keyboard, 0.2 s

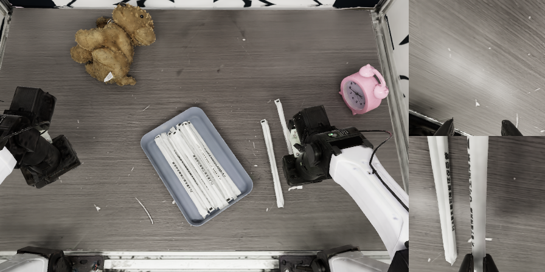R 226 783 165, -1 100 0, 99 1 16, 7. L -311 721 164, 0 100 -2, 84 1 55, 40. Camera 843, 0 95 32, 100 0 0

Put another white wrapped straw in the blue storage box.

R> a1 f1 x2
